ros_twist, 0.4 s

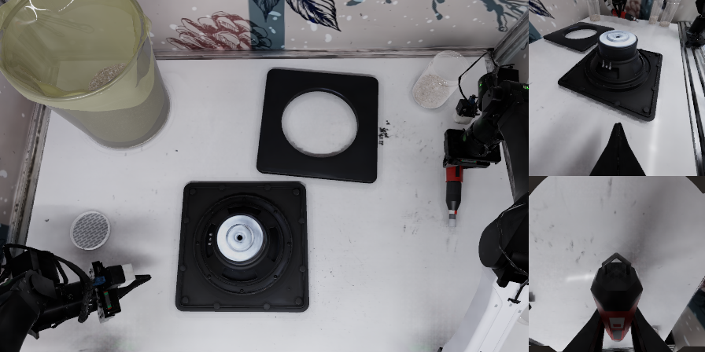R 438 -405 47, -9 0 -100, -12 -99 1, 32. L 186 247 81, 31 -80 -51, -93 -37 2, 0. Camera 147 2 848, 31 1 -95, 0 -100 -1

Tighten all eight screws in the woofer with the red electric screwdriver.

right_twist: {linear: {x: -0.021, y: 0.006, z: -0.022}, angular: {x: 0.00, y: 0.01, z: 0.01}}
right_gripper: {position: 0.000}
left_twist: {linear: {x: 0.000, y: 0.000, z: 0.000}, angular: {x: 0.00, y: 0.00, z: 0.00}}
left_gripper: {position: 0.000}
